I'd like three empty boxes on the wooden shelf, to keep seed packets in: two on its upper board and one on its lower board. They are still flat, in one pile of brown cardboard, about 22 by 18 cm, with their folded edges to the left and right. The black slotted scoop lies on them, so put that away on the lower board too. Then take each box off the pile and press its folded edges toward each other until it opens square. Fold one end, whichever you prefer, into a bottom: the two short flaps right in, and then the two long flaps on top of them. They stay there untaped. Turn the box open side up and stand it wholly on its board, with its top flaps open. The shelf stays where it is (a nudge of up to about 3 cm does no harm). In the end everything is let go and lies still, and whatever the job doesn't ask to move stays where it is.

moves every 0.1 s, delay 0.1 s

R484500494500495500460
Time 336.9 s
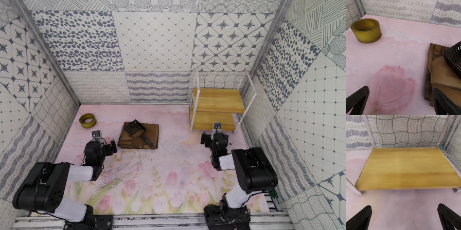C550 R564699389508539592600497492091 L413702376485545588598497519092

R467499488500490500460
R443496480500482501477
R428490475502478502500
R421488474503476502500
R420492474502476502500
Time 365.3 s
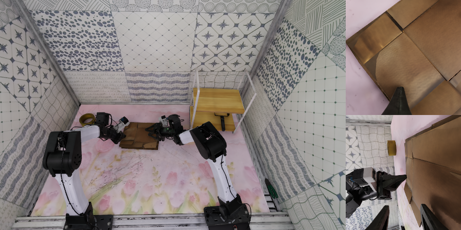C550 R469703393406528518528596496041 L435716393543581539571497430000

R497501498501497502494 L495478507503501502500
R497501498501497502494 L496476508504501502500
R497501498501497502494 L497474509505501501500
R497501498501497502494 L498474510506501500500
R497501498501497502494 L499474511507502500500
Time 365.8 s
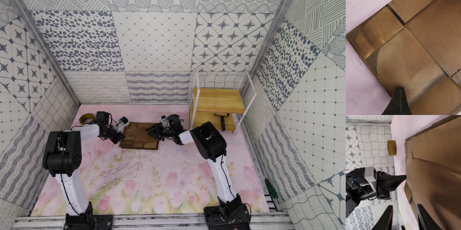C550 R469703393405528518527596496031 L434716392540584537572496431000

R497501499501498501494 L499474511507502499500
R498503499500499501494 L499474512507502499500
R499503500500499500494 L499474512508502499500
R499501501500500500494 L500474512508502499500
R499499501501500500494 L500476512508502499500
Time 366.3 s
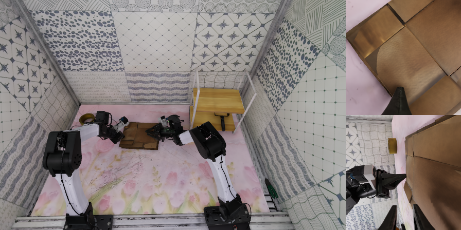C550 R468704392405526516526596497020 L433715392540584536572496430000

R499498502501500500494 L500478510507501499500
R500499502501500500494 L500481507506501499500
R500500501500500500495 L500485505504500499500
R500501500500500500495 L501492503
R500502499500500500495 L501498501
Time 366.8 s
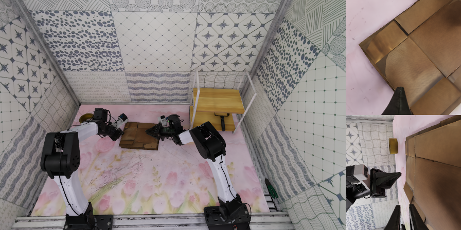C550 R468703393405526516526597497010 L433710394540582541571500429000

R500501500500500500495
R501501500500500500495
hold
hold
hold
R500500499500500500507
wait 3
R504502494497498492540 L507504496500498500500
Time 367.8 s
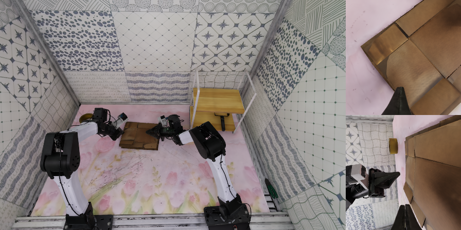C550 R468703393405526516526597498000 L433709395541581541571501429000

R507503488493496484540 L515507492500496500500
R518499494496503472540 L512512492500496500500
R528487503503510464531 L509513497
R536484509510514460522 L501515504502498501500
R540494508512515457507 L498518505
